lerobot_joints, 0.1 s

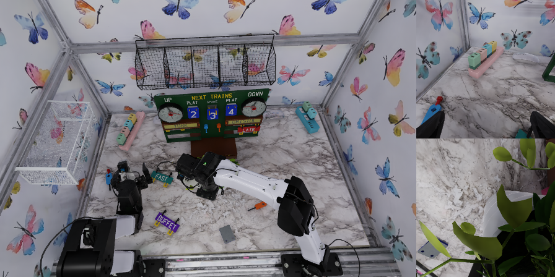R joints 59 120 109 -76 13 -12, 249 33 130, 20 -6 -98, 92 -34 21, 5. L joints -2 82 11 55 -17 -5, 345 344 120, 93 26 -25, 27 -96 2, 94. Camera -89 36 945, 57 0 -82, -3 -100 -2
{"right_j1.pos": 58.7, "right_j2.pos": 120.4, "right_j3.pos": 109.3, "right_j4.pos": -75.7, "right_j5.pos": 12.6, "right_j6.pos": -11.8, "right_grip.pos": 5, "left_j1.pos": -2.0, "left_j2.pos": 81.6, "left_j3.pos": 11.5, "left_j4.pos": 55.1, "left_j5.pos": -16.6, "left_j6.pos": -5.4, "left_grip.pos": 100}

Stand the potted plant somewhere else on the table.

{"right_j1.pos": 57.1, "right_j2.pos": 114.9, "right_j3.pos": 107.6, "right_j4.pos": -79.9, "right_j5.pos": 12.9, "right_j6.pos": -12.0, "right_grip.pos": 0, "left_j1.pos": -2.0, "left_j2.pos": 81.6, "left_j3.pos": 11.5, "left_j4.pos": 55.1, "left_j5.pos": -16.6, "left_j6.pos": -5.4, "left_grip.pos": 100}
